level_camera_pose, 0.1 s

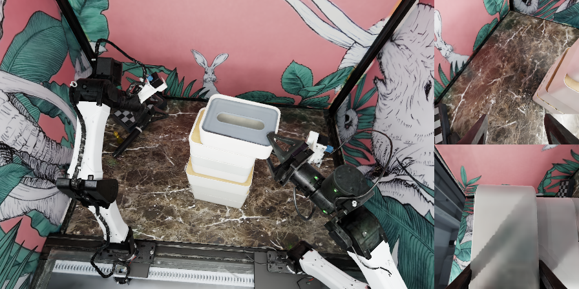R 139 491 292, -63 1 77, 1 100 -1, 59. L -165 619 500, 71 64 30, 40 -1 -92, 62. Camera 988, 2 86 51, 100 -3 0
R535623323437501577501600499059 L459655375571564530540499408062

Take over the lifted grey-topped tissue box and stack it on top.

R535624323435500576500600500018
